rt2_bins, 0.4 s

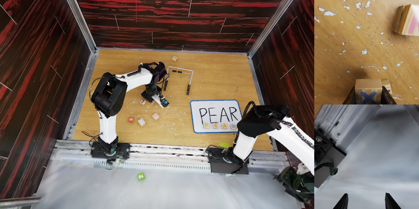R -130 -440 174, 0 0 -100, -75 -67 0, 50. L 293 107 60, 1 0 -100, -78 63 -1, 28. Camera -173 49 889, 46 3 -89, 5 -100 0

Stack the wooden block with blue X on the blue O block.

0 128 128 128 128 128 128 119 56 157 138 128 128 104 255
